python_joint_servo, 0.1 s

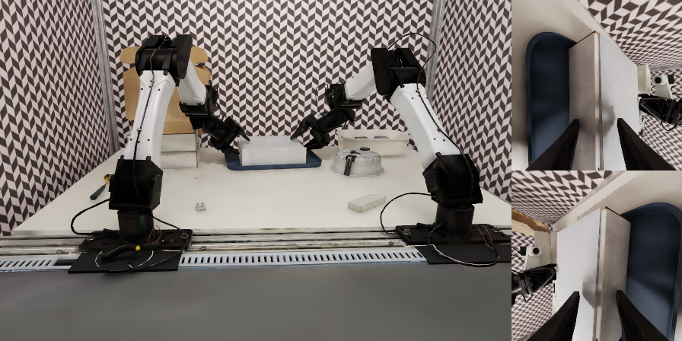R joints 11 139 113 -28 -42 27, 552 -84 60, 29 74 -61, 9 -65 -75, 48. L joints -11 127 87 -4 33 -41, 533 107 59, 49 -65 -58, 4 -65 76, 48. Camera -633 101 340, 95 -3 -30, -4 -100 0
right.servo_j([0.185, 2.434, 1.977, -0.488, -0.740, 0.473])
right.gripper.move(0.048)
left.servo_j([-0.195, 2.214, 1.519, -0.066, 0.572, -0.720])
left.gripper.move(0.048)

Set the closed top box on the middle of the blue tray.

right.servo_j([0.218, 2.436, 1.961, -0.467, -0.813, 0.477])
left.servo_j([-0.229, 2.221, 1.518, -0.024, 0.645, -0.723])
